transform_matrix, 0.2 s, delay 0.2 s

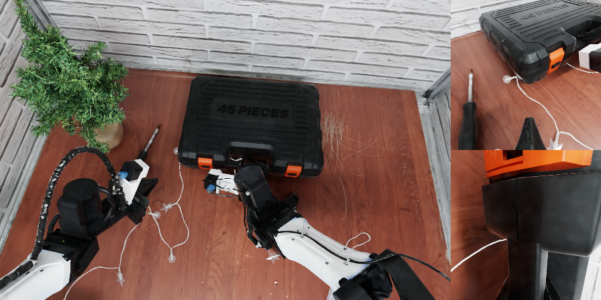R 435 -23 51, 81 20 -54, 55 2 83, 27. L 343 199 90, 72 -50 -48, -56 -83 3, 0. Camera 150 3 757, 41 5 -91, 11 -99 0
right matrix: -0.176 0.553 0.814 0.435 0.980 0.018 0.199 -0.023 0.096 0.833 -0.545 0.051; gripper: 0.027
left matrix: 0.409 -0.556 0.723 0.343 -0.247 -0.831 -0.499 0.199 0.878 0.025 -0.477 0.090; gripper: 0.000

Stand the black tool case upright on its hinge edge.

right matrix: -0.266 0.507 0.820 0.378 0.959 0.051 0.280 -0.035 0.100 0.860 -0.500 0.112; gripper: 0.016
left matrix: 0.390 -0.550 0.738 0.397 -0.239 -0.835 -0.496 0.194 0.889 0.017 -0.457 0.085
